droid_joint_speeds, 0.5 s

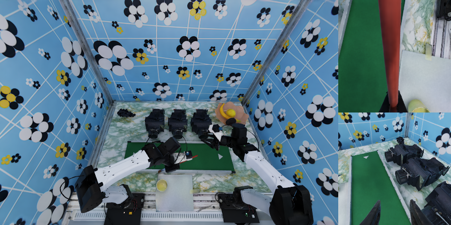R joints 8 67 39 -6 -53 -28, 289 -131 208, 39 86 -33, 91 -41 0, 42. L joints -55 76 59 -45 12 23, 153 23 154, 8 -49 -87, -99 -16 0, 8. Camera -105 70 923, 62 0 -78, 1 -100 0

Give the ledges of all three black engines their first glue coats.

[0.26, 0.15, 0.08, 0.00, -0.29, -0.16, 0.55, 0.50, -0.07, -0.49, 1.26, 0.72, -0.33, 1.00]
